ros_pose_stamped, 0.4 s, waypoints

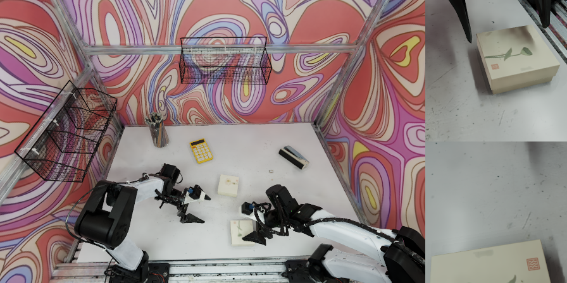R 139 -72 68, 1 76 -65, 98 -13 -14, 91. L 199 82 87, -24 -88 -41, -97 26 0, 90. Camera -116 48 845, 66 0 -75, -2 -100 -1
right_pose: {position: {x: 0.1392, y: -0.0722, z: 0.0679}, orientation: {x: -0.701, y: -0.580, z: -0.268, w: 0.318}}
right_gripper: {position: 0.0905}
left_pose: {position: {x: 0.1985, y: 0.0820, z: 0.0869}, orientation: {x: 0.511, y: -0.666, z: 0.331, w: 0.431}}
left_gripper: {position: 0.0904}

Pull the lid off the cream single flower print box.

right_pose: {position: {x: 0.1384, y: -0.0650, z: 0.0506}, orientation: {x: -0.722, y: -0.570, z: -0.223, w: 0.324}}
right_gripper: {position: 0.0914}
left_pose: {position: {x: 0.1977, y: 0.0820, z: 0.0867}, orientation: {x: 0.511, y: -0.666, z: 0.330, w: 0.431}}
left_gripper: {position: 0.0914}
